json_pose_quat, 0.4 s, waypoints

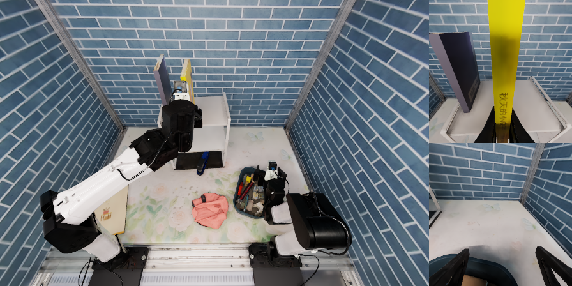R 349 -336 115, 96 -20 -19, -18 -98 13, 93. L 396 27 465, 99 3 -11, 3 -100 1, 15. Camera -56 -58 802, 64 -1 -77, -1 -100 1
{"right": {"position": [0.349, -0.336, 0.115], "rotation": [0.106, 0.772, -0.029, 0.626], "gripper": 0.093}, "left": {"position": [0.396, 0.027, 0.465], "rotation": [0.007, -0.745, -0.012, -0.667], "gripper": 0.015}}

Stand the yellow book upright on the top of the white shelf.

{"left": {"position": [0.455, 0.057, 0.488], "rotation": [0.013, -0.718, -0.008, -0.696], "gripper": 0.000}}
